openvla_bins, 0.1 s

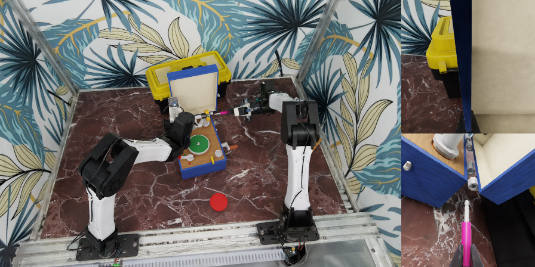R 125 -95 1031, -94 11 33, -16 -98 -12, 10. L -105 -85 950, -23 -63 74, 97 -21 11, 4. Camera 882, -1 -55 -84

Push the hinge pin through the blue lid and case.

128 128 128 128 128 128 0 128 128 128 128 128 128 0
